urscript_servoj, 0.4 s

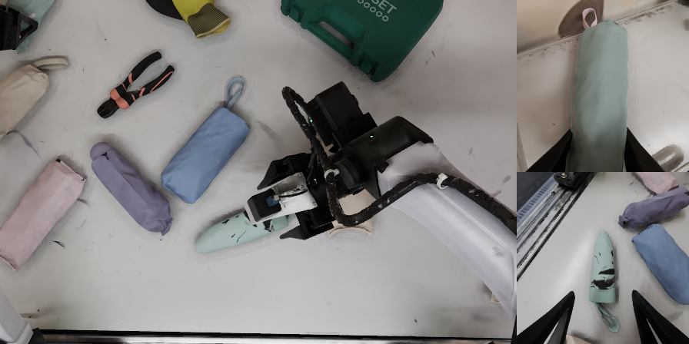R joints 30 107 69 -45 -41 -79, 243 -30 80, -27 61 -75, 92 40 -1, 77. L joints 19 152 131 -43 23 38, 591 441 21, 52 -24 -82, -42 -91 1, 49. Camera 160 -4 737, 21 0 -98, 1 -100 0
servoj([0.5318, 1.8675, 1.2024, -0.7896, -0.7196, -1.3839]) # right
rq_move(53) # right
servoj([0.3292, 2.6525, 2.2825, -0.7575, 0.4063, 0.6565]) # left
rq_move(127) # left

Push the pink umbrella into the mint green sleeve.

rq_move(54) # right
servoj([0.3296, 2.6520, 2.2941, -0.7641, 0.4083, 0.6557]) # left
rq_move(233) # left
